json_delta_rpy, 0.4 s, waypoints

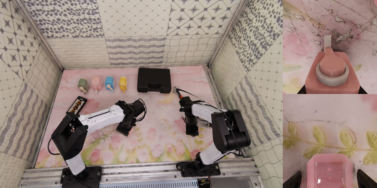R 216 -324 20, -9 -33 -94, -97 24 1, 83. L 214 73 67, 5 7 -100, 86 -51 1, 55. Camera -100 9 906, 55 -3 -84, -5 -100 0

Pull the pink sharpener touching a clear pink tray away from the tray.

{"right": {"position": {"x": 0.0, "y": 0.1, "z": 0.0}}, "left": {"position": {"x": -3.2, "y": 4.2, "z": -9.3}, "rotation": {"roll": 1.1, "pitch": 0.8, "yaw": 0.6}, "grip": 0.38}}
